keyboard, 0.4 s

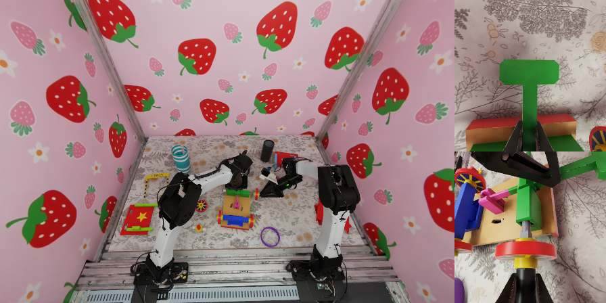R 188 812 450, -79 58 -19, 11 43 89, 19. L 67 810 495, 18 93 31, 98 -15 -10, 12. Camera 863, 1 74 67, 100 -1 0

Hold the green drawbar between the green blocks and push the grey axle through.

R> x19 L> x12
